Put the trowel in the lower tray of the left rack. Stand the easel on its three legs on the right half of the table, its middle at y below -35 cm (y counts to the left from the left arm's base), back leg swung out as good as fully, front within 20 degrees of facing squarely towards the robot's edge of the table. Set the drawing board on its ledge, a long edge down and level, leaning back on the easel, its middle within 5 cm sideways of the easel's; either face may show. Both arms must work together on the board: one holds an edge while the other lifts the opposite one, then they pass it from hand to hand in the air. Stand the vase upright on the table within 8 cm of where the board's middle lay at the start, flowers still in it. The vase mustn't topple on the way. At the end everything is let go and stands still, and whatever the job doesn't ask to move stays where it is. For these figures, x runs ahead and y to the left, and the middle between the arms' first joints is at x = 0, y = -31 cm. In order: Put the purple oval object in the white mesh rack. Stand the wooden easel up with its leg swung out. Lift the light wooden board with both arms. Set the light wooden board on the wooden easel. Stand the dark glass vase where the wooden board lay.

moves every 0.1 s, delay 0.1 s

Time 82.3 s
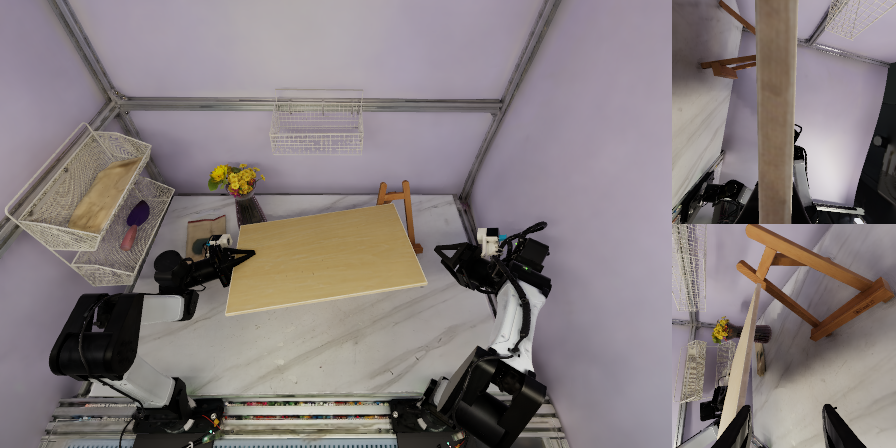C551 R569666361442542569553585493048 L451673367593498537490402519008

R518523472500506480500 L509492509509499501493
R518521473500506479500 L515485516517498501493
R518520473501506479500 L520480523522498502493
R516519477500505482500 L522477529526497502493
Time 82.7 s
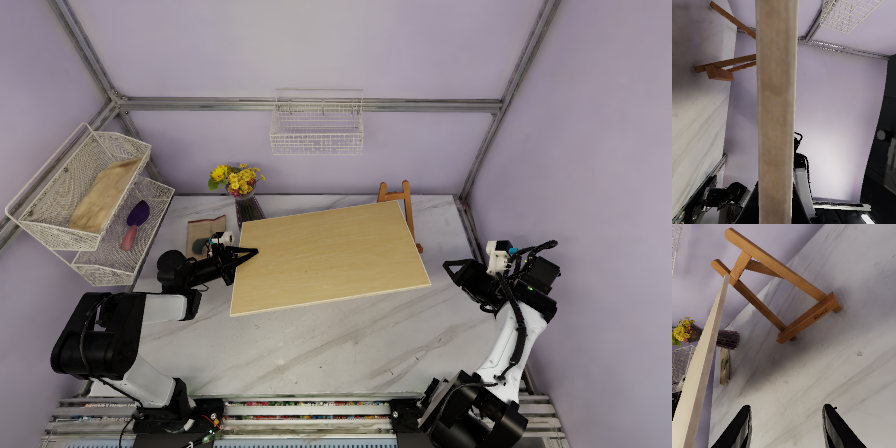C551 R576670353459552575571570491048 L454671368593495537491401510008

R514518480500504486500 L521476532528495503493
R508515488499502492500 L522477532529494503493
R503513493498501498500 L523478533529493503493
R500510496 L525479533529493503493
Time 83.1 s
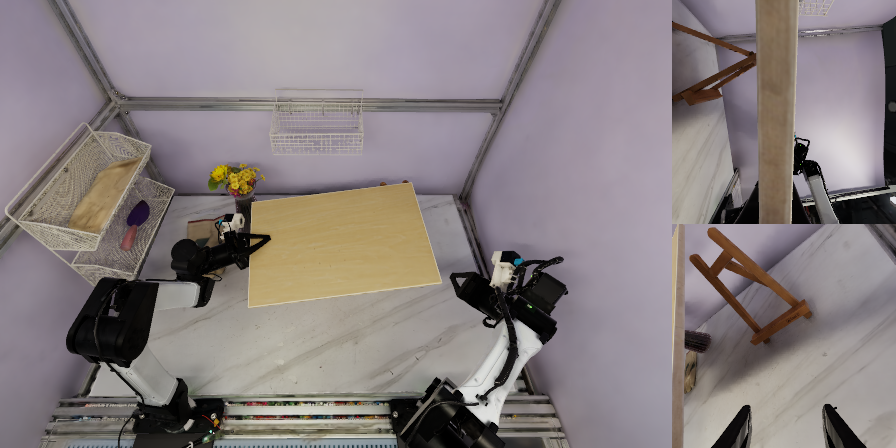C551 R580672348471556578582557489048 L462664375593489535494401485008

R499509497498500503500 L527480534529493503493
R498509497498500503500 L529483535529492504493
R498508497497500504500 L532485536529492504493
R498507498498500504500 L534488535528491505493
